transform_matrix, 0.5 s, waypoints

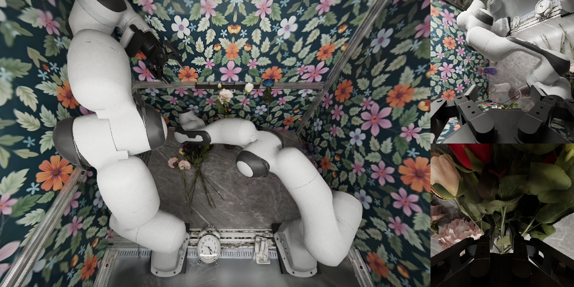R 462 220 50, -29 -9 -95, 26 -97 1, 26. L 492 240 604, -31 -64 -70, 0 74 -68, 85. Camera -91 84 916, 61 0 -79, 0 -100 0
right matrix: 0.921 0.259 -0.292 0.462 0.244 -0.966 -0.087 0.220 -0.304 0.009 -0.953 0.050; gripper: 0.026
left matrix: -0.952 0.003 -0.307 0.492 0.210 0.736 -0.644 0.240 0.224 -0.677 -0.701 0.604; gripper: 0.085

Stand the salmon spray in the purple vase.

right matrix: 0.927 0.256 -0.275 0.462 0.246 -0.967 -0.071 0.220 -0.284 -0.002 -0.959 0.047
left matrix: -0.952 -0.003 -0.306 0.492 0.204 0.738 -0.643 0.240 0.227 -0.675 -0.702 0.604
